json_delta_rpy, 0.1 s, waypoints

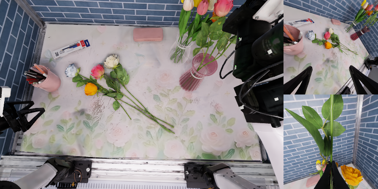R 453 -252 482, 98 -21 2, -20 -97 -13, 4. L 236 380 196, 59 -59 -54, -35 -80 49, 92. Camera 146 -9 747, 26 0 -96, 3 -100 1

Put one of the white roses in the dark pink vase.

{"right": {"position": {"x": -0.4, "y": -0.1, "z": -21.8}, "rotation": {"roll": 0.1, "pitch": -0.1, "yaw": 0.2}, "grip": 0.00}, "left": {"position": {"x": -0.1, "y": 0.0, "z": -0.2}, "rotation": {"roll": -0.2, "pitch": 0.5, "yaw": -0.4}}}
